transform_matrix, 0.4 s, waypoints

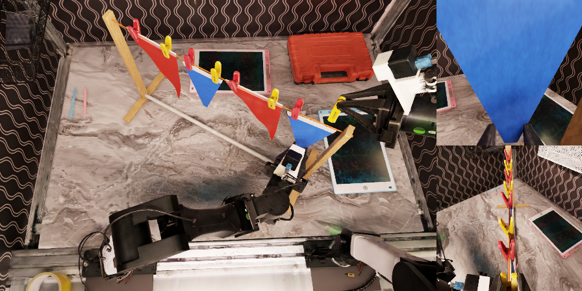R 235 -198 427, 47 78 -41, 83 -55 -8, 14. L 239 -175 195, 84 -54 0, -54 -84 10, 26. Camera -7 29 866, 37 -1 -93, -4 -100 -1
right matrix: 0.287 0.835 0.470 0.235 0.309 -0.545 0.779 -0.198 0.907 -0.078 -0.414 0.427; gripper: 0.014
left matrix: 0.054 -0.537 0.842 0.239 0.078 -0.838 -0.540 -0.175 0.995 0.095 -0.003 0.195; gripper: 0.026

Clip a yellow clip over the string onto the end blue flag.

right matrix: 0.260 0.841 0.474 0.231 0.392 -0.541 0.744 -0.197 0.882 -0.008 -0.471 0.419; gripper: 0.000
left matrix: 0.055 -0.537 0.842 0.239 0.077 -0.838 -0.540 -0.175 0.996 0.094 -0.005 0.194; gripper: 0.020
